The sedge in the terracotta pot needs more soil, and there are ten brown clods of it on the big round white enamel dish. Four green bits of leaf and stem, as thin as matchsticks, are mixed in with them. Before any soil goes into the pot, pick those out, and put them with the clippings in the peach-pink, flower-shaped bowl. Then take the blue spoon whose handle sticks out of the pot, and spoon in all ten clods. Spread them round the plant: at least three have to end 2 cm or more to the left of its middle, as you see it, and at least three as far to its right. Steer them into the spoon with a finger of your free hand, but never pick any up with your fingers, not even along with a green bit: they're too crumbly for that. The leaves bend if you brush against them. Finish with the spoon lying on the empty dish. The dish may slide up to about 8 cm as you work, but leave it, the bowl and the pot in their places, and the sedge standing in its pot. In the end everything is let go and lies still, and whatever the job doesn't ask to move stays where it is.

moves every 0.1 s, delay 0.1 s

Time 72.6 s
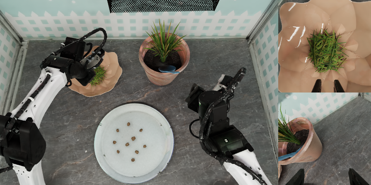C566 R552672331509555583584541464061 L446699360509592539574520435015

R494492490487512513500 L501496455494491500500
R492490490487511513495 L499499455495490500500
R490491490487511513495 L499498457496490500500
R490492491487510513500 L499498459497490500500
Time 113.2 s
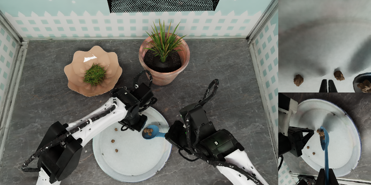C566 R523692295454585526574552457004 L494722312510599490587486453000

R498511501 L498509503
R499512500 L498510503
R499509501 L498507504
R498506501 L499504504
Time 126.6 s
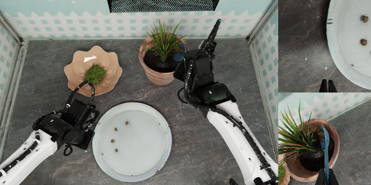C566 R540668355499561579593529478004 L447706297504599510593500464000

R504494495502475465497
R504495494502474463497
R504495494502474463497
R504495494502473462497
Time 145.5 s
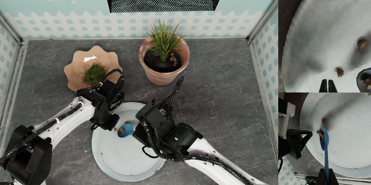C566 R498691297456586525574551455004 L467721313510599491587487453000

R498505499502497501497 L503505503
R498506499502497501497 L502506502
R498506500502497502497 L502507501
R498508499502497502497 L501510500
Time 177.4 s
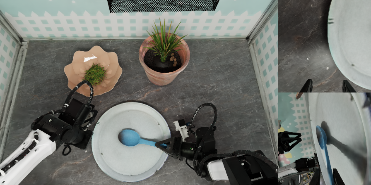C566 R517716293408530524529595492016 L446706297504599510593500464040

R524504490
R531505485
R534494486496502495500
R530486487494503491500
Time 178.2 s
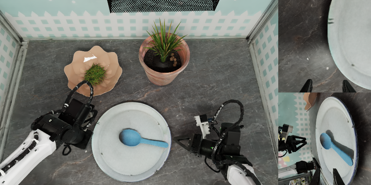C566 R532707293413537532537593492016 L446706297504599510593500464040

R509498494487506492500
R509495499491506492500
R508498498491505493500
R507501497491505494500
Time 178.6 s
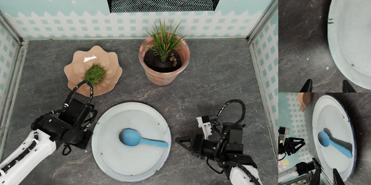C566 R533703294416543533541590487016 L446706297504599510593500464040

R506501497492505495500
R506499499493505495500
R506498500493505495500
R506499500493504496500
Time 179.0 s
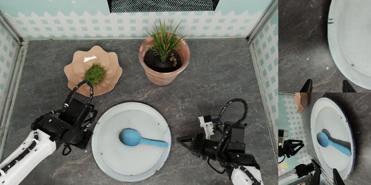C566 R534702294419547534544588484016 L446706297504599510593500464040

R504502498494504497500
R503505497494503498500
R503505497495503498500
R503505497495502498500
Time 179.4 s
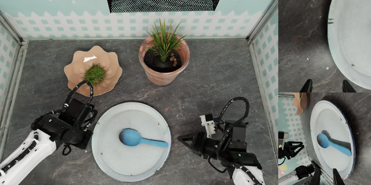C566 R535701294420548535545588483016 L446706297504599510593500464040

R502505497495502498500
R502504498496502499500
R501502499497502499500
hold
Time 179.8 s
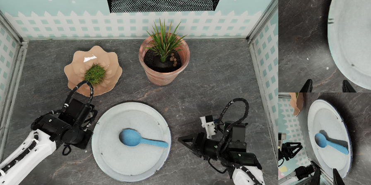C566 R535702294421551534546586478016 L446706297504599510593500464040

hold
hold
hold
hold
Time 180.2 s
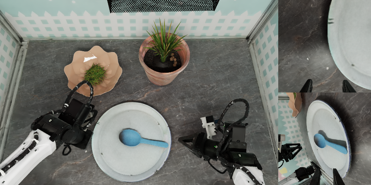C566 R535702294422552535546586477016 L446706297504599510593500464040

hold
hold
hold
hold
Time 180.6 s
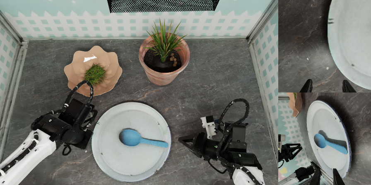C566 R536702294422551535546586477016 L446706297504599510593500464040

hold
hold
hold
hold
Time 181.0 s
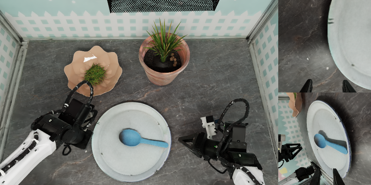C566 R536702294422551535546586477016 L446706297504599510593500464040

hold
hold
hold
hold
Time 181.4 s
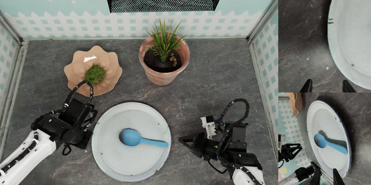C566 R536702294422551535546586477016 L446706297504599510593500464040

done
